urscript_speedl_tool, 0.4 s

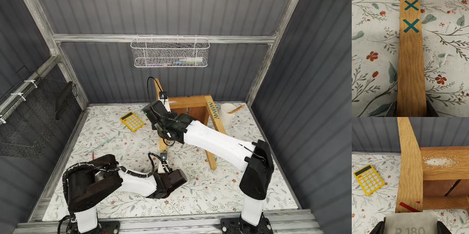R -45 526 502, -10 51 85, 99 1 11, 54. L -43 784 372, -3 64 77, 100 0 4, 28. Camera 805, 1 73 68, 100 -2 0

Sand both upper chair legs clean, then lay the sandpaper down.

speedl(in_tool([0.057, 0.012, 0.095, 0.01, 0.00, 0.00]), a=5) # right
rq_move(119) # right
speedl(in_tool([0.000, 0.000, 0.000, 0.00, 0.00, 0.00]), a=5) # left
rq_move(204) # left
